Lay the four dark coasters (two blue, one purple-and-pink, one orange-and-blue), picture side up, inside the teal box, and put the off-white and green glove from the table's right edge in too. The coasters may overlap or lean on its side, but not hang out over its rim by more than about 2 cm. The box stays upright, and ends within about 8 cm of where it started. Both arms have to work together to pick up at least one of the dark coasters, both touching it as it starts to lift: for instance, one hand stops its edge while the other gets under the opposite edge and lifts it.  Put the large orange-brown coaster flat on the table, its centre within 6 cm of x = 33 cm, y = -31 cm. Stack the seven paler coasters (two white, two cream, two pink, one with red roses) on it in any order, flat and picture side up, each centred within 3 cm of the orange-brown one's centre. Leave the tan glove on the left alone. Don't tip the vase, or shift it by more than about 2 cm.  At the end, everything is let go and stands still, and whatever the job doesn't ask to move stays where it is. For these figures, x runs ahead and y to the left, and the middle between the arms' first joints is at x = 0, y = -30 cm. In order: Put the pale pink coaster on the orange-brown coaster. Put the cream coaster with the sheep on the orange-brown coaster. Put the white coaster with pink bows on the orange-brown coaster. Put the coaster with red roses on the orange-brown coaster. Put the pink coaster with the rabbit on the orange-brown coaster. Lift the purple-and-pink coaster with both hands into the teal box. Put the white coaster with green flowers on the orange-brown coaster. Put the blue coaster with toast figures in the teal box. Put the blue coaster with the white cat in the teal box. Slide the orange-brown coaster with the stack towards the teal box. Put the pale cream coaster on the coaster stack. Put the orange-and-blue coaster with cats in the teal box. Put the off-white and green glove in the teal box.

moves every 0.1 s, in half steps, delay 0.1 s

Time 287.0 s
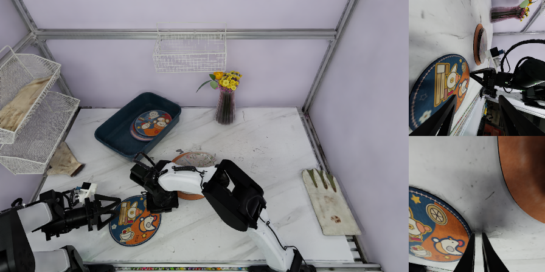C550 R461702339490599499598510517010 L430683336586527544524404511070

R524506493499502488500 L540460484512506465500
R524506493499502488500 L527462483507506471500
R524506493499500488500 L513464491503504476500
R524506493499500488500 L502452499507504485500
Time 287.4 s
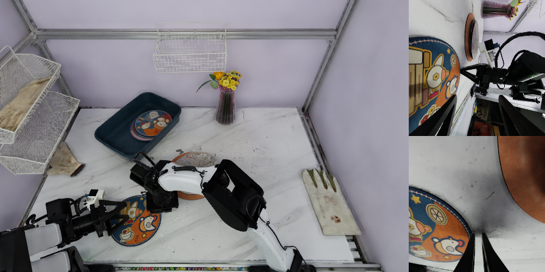C550 R461702339490599499598510517010 L436681331590514542509401513070

R524506493499500488500 L499448498513506491500
R524506493499500488500 L497452502514504495500
R524506493499500488500 L493456507515504497500
R524506493499500488500 L492462510514502500500
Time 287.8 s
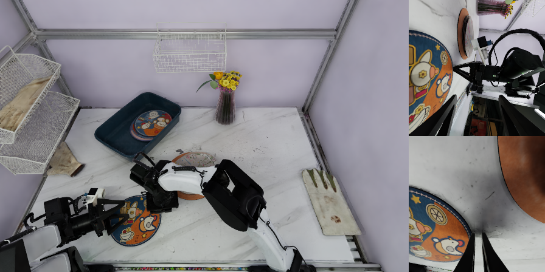C550 R461702339490599499598510517010 L436677330591511540506401512070

R524506493499500488500 L489462515517500500500
R524506493499500488500 L487462516517498500500
R524506493499500488500 L487462516517498500500
R524506493499500488500 L487460519518498502500
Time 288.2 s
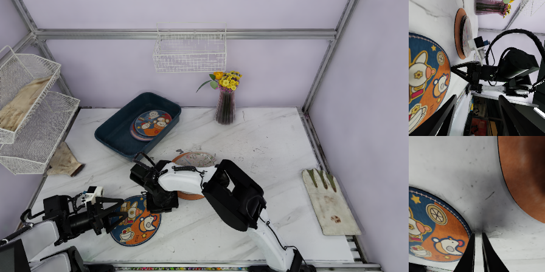C550 R461702339490599499598510517010 L436675331591510541506401511070

R524506493499500488500 L488460518518500502500
R524506493499500488500 L489464515518500502500
R524506493499500488500 L491470511517500500500
R524506493499502488500 L492476510514498500500
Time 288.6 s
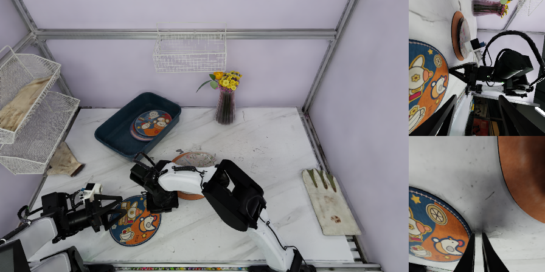C550 R461702339490599499598510517010 L435673332591510540507401509070

R524506493499500488500 L492476510513498498500
R524506493499500488500 L492476510514498500500
R524506493499500488500 L494480509510500500500
R524506493499500488500 L496486505507500500500
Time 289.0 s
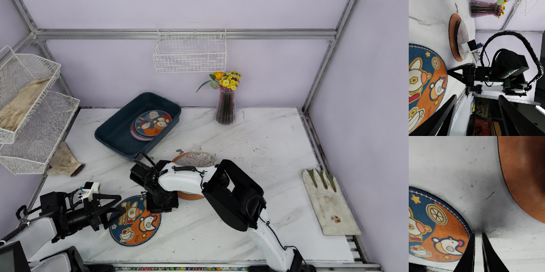C550 R461702339490599499598510517010 L434671332591508541507400505070

R524506493499500488500 L496490505
R524506493499500488500
R524506493499500488500
R524506493499500488500
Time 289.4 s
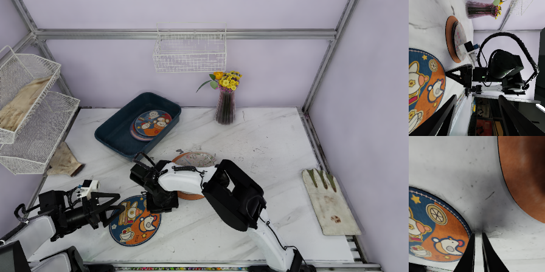C550 R461702339490599499598510517010 L434670333591507542507400503070

R524506493499500488500
R524506493499502488500
R524486493499500488500 L500482500
R524466493499500488500 L500462500
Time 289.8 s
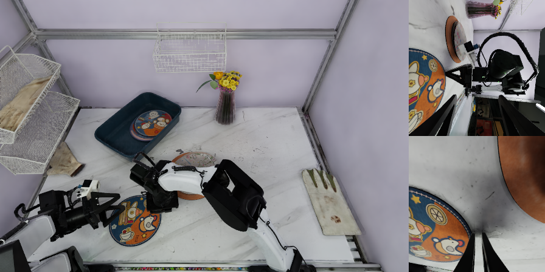C550 R461702339490599499598510517010 L434670333591507541507400503070

R521468495500500490500 L500464500
R519468496499500491500 L502480499
R514468500500500493500 L502500496489500495500
R513468501 L502504496491500497500
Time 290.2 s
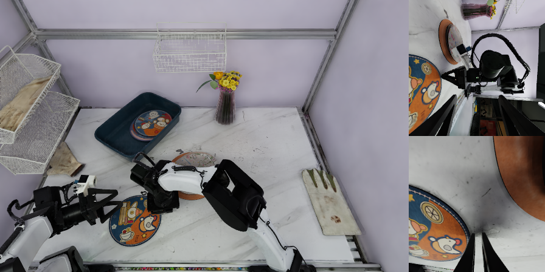C550 R462702338492600498598508516010 L434665333591507542508400499070

R511470502 L502504496493500497500
R511472502 L502504496494500499500
R511474502
R509480503
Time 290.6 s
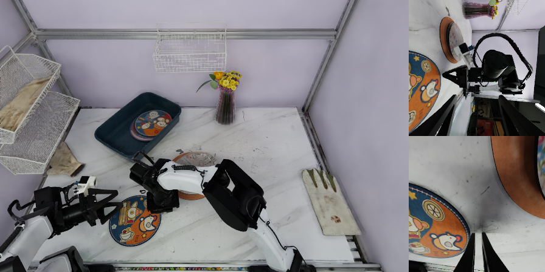C550 R462700338493600497598507516010 L434665333591507542507400502070

R508484501
R503484505
R499486506
R496486505505500504500
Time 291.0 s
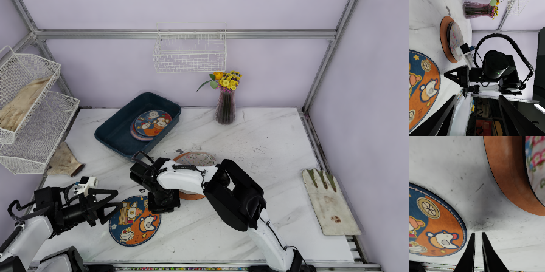C550 R464700338496600497599504516010 L434665333591507542507400503070

R495490503
R497496502
hold
R497506500
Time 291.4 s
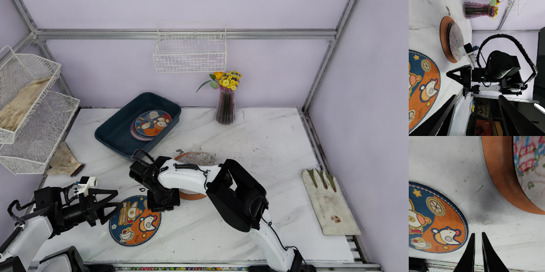C550 R464698339495600499599505516010 L434665333591507542507400502070

R499506498
R499506498
R500506497
R503506498
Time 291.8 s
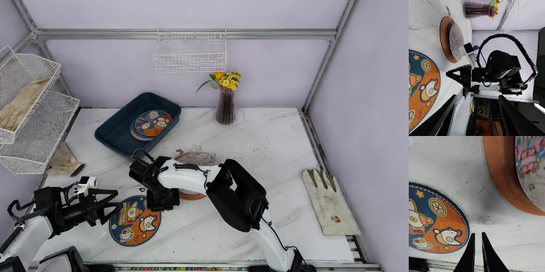C550 R463698339494600499598506516010 L434665333591507542507400502070

R503506498
R503506498
R503504498
R503504498
hold
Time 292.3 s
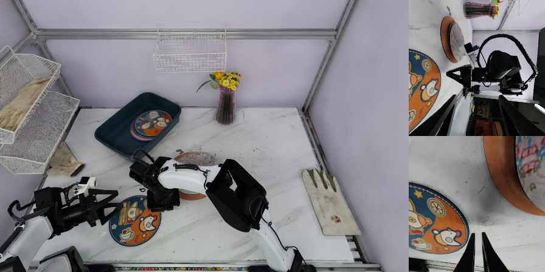C550 R464698339494600499598506516010 L434665333591508542507400503070

hold
hold
R499496488500512500500 L490498502502500510500
R500490478499522498500 L481496504503502522500
R499490464499534498490 L467500508505502535489
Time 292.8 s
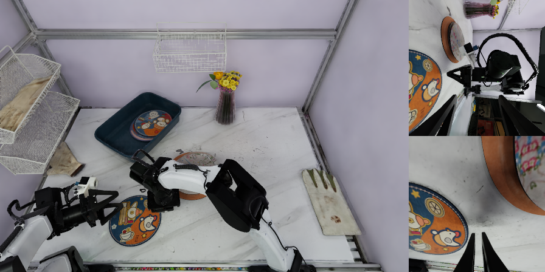C550 R464699338495600499599505513010 L433665334590511542511401503070

R498484455500542500490 L464510501510504546489
R500488451500550500500 L469522490512508552482
R498494455500554500500 L469530490509508555487
R497496475503542500500 L466536497507508556482
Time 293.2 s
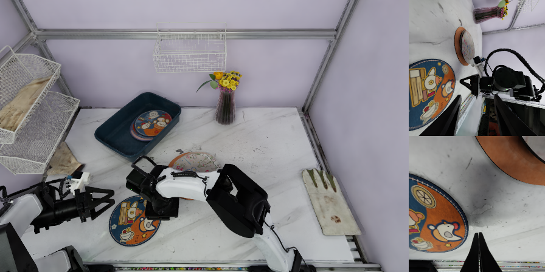C550 R464699329497600498600503494000 L427668335586529541533406499048

R497496492503528500500 L464538501508506558488
R498492504504516502500 L463540506508504558482
R499490506504510502500 L461540510510504559488
R498490504502506503500 L460542513510502559482
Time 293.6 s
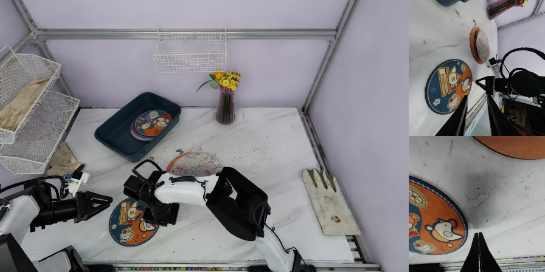C550 R464699328497600499599503484000 L423674334576550541557418493025

R500490503 L463546514508502558488
R500492503 L465548512507500556482
R500494503 L466552511504500555488
L466552511506498557500
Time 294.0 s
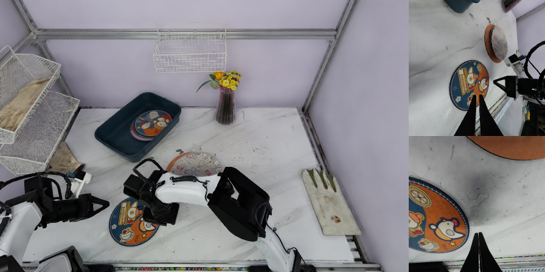C550 R464698328495600500598504482000 L419681334562567541577437488000

L464550515508498558500
L465550517508496558500
L463548521511494558500
L466530521510492542500
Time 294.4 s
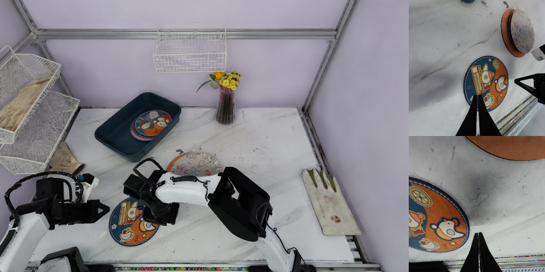C550 R464698328495600500598504482000 L418689333543581540590460482000

L466524524510490539500
L468520525511490536500
L476522522511494536500
L479514519511492526500
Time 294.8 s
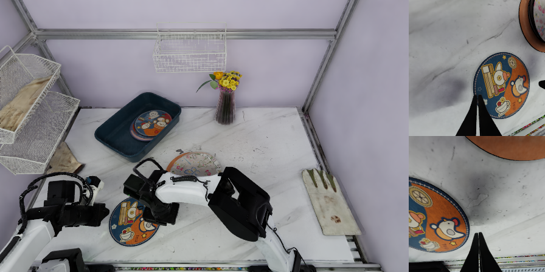C550 R464698328495600500598504482000 L415695334528586541596478481000

L477506523512492524500
L480504524513492522500
L485508520512494524500
L485510517512494524500
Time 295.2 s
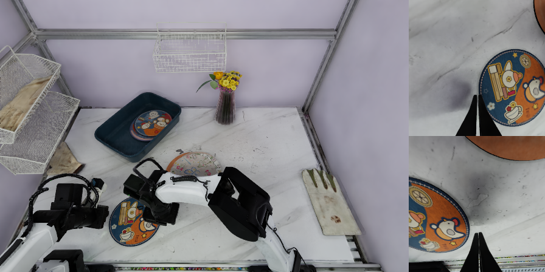C550 R464698328495600500598504482000 L414697334519588543597489480000

L484508519512494524500
L483502521510492518500
L486496522510492510500
L489490522509492506500
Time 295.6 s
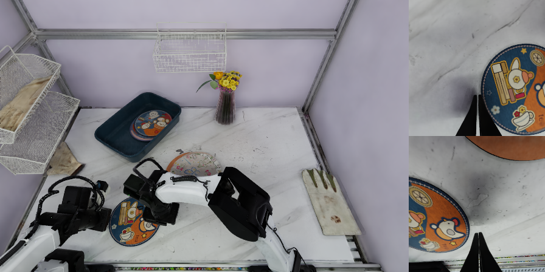C550 R464698328495600500598504482000 L413699334512588545598498480000

L493490517509494503500
L494492516507496503500
L496492515507496503500
L496494512506496501500
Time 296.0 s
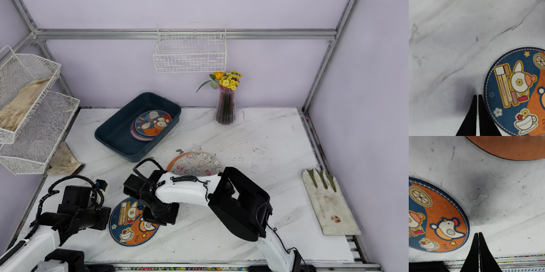C550 R464698328495600500598504482000 L412699336510588547598499481000

L499494508
L499496506
hold
hold
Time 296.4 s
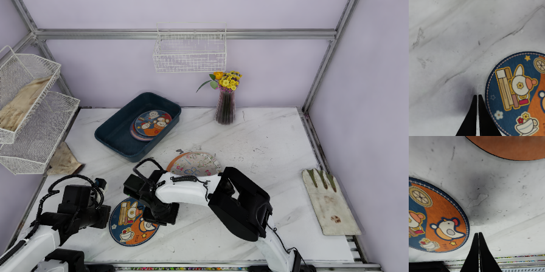C550 R464698328495600500598504482000 L412698337509587549598500483000

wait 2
R502508499 L500506497
R503516498 L501514494
R503520498 L501518494
R503522498 L499520496
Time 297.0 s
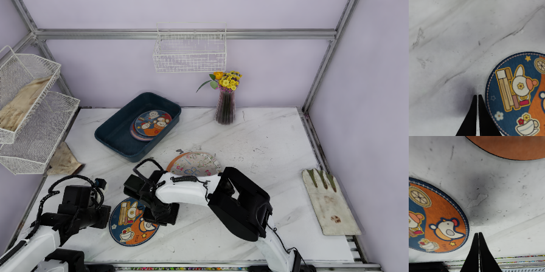C550 R464699328496600500598504482000 L412699336509587549598500483000

R498522501 L500516500
R497522502 L501516502
R497524500 L501516502
R499526498 L500516500
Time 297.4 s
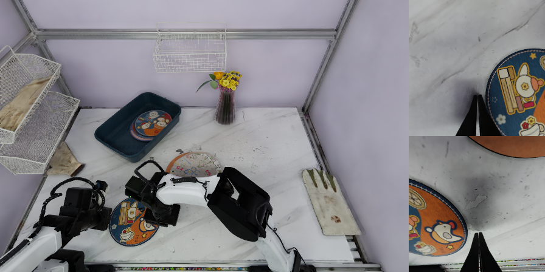C550 R464700328495600500598505482000 L412702336509587549598500483000

R500524500 L500512500
R500520500 L499512496
R500518500 L501514492
R502518499 L505514489
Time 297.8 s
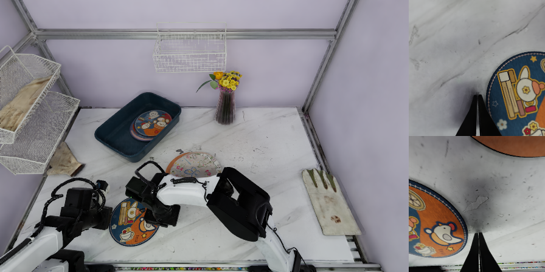C550 R464701328495600501598505482000 L412702338509585551598500483000

R502518499 L509514489
R502518499 L511512488494500502500
R502514499 L508514487494500502500
R502508499 L502514486493498500500
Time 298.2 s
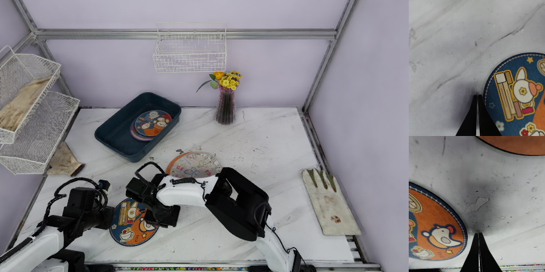C550 R464703328495600500598505482000 L414702338510585552598500481000

L498514487493498500500
L497514485493500500500
L497514485493500500500
L497514485493500500500
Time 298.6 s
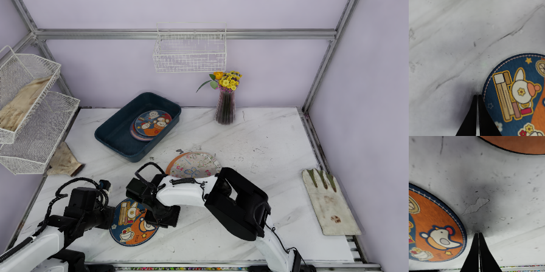C550 R464703328495600500598505482000 L414702338510585552598500482000

L499514484493500500500
L499514484493500500500
L497512485492500503500
L497512485492500503500
L497512485491500501500
L497512485491500501500
L498512487493500500500
L498510487494500502500
L498510487494500502500
L496510488494500502500
L496510488494500502500
L496510488494500502500
L498510487494500502500
L498510487494500502500
L496510488494500502500
L496510488494500502500
R500508500499500498514 L496510488494500502500
R498514501499500498507 L498510487494500502500
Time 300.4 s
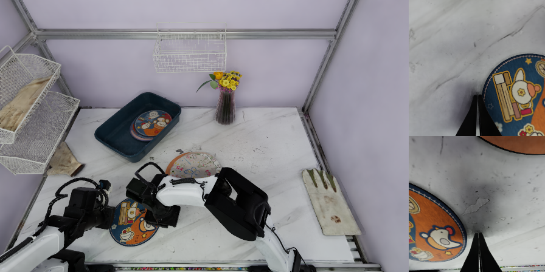C550 R464703328495600500598505482003 L414702338510585552598500482000

R500514500 L496510488494500502500
R500514500499500496507 L496510488494500502500
R493514500499500496511 L496510488494500502500
R490514502499500496516 L498510487494500502500
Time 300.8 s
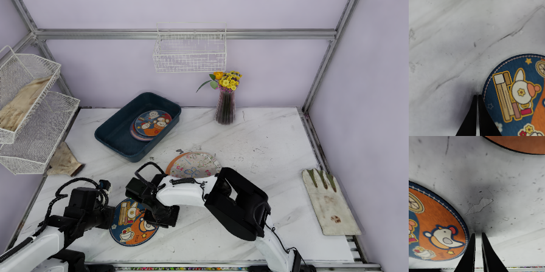C550 R462702328493600500598507482015 L414702338510585552598500482000

R492516503498500494510 L498510487494500502500
R496516501499500496506 L499510488493502500500
R494516499 L501510487493502500500
R493516500 L501510487493502500500
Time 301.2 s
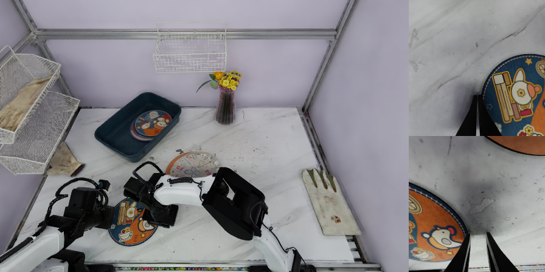C550 R463702328496600500598504482024 L413702338508585552599501483000

R493516500 L502510486494502499500
R494516499 L501510487493502500500
R493516500 L501510487493502500500
R493516500 L501510487493502500500
R493516500 L501510487493502500500
R493516500 L501510487493502500500
R494516499 L501510487493502500500
R493514500 L501510487493502500500
R493516500 L501510487493502500500
R493516500 L501510487493502500500
R483508504502500506500 L512504482491506494500
R474500508504500512500 L521500478490510490500
R474500508504500512500 L522500475489512488500
R474500508504500512500 L523500474488512486500
R476500507504500512500 L528498473486514483500
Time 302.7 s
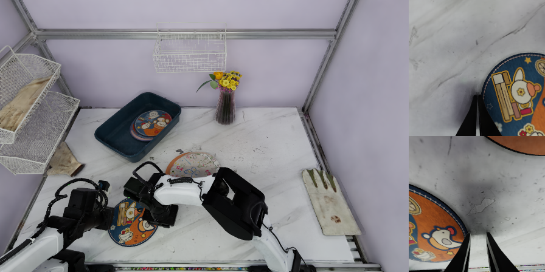C550 R462702328496600500598504482024 L413702337508585551599501483000

R476500507504500512500 L534494472485516481500
R476500507504500512500 L540484470483518473500
R476500507504500512500 L547472470485520464500
R476500507504500512500 L552458476486520451500
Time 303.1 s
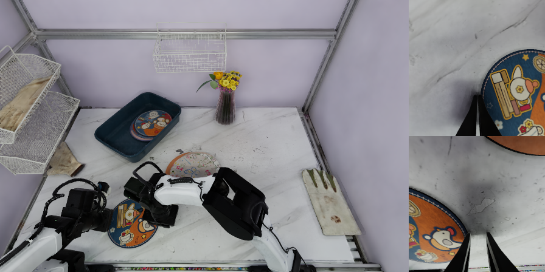C550 R463702328495600500598505482024 L413702334511588545598497482000

R474500508504500512500 L554442487490518444500
R474500508504500512500 L556428500496516435500
R474500508502500510500 L560416512504514432500
R474500508502500510500 L560406527511514429500
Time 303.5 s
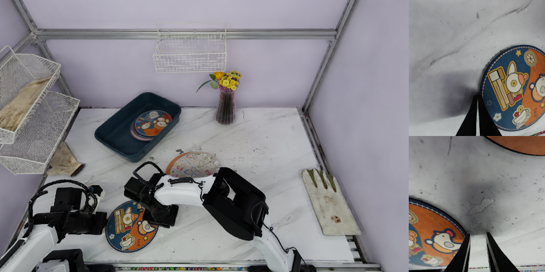C550 R463702328495600500598505482024 L413700328526591533597476490000

R474500508504500512500 L561402531517514430500
R474500508504500512500 L562402533517514427500
R473500507504500512500 L561402531520514427500
R473500507504500512500 L560406527519512426514
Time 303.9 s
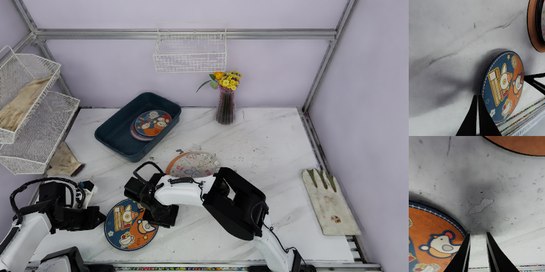C550 R463702328495600500598505482024 L414693330544584533590456494000

R473500507504500512500 L556410522519512429507
R471500508504500512500 L553418517516510428513
R470500506504500512500 L552428508511510429508
R473500507504500512500 L546436507510508430523
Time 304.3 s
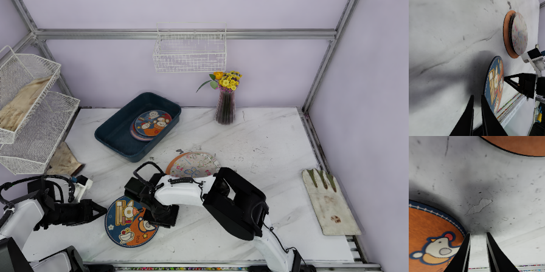C550 R463702328496600500598504482024 L415687333562570535577436493016

R473502507502500510500 L544444501506506432517
R473502507502500510500 L549450493505506433524
R475502506502500510500 L548456488503506437516
R475502506502500510500 L549464486500506444522
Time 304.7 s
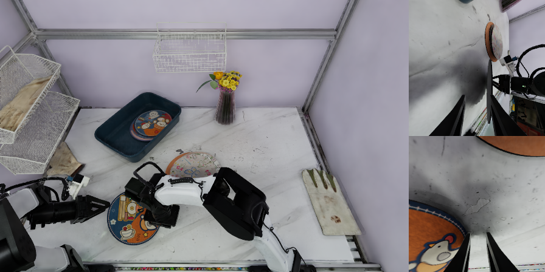C550 R464703328497600500598503482024 L419683335581547536552415493047

R475504506502500510500 L544472486500506451514
R477504506501500509500 L542476487505508458516
R479504505501500509500 L544476489510508462510
R482504503500500507500 L541476493506506464505
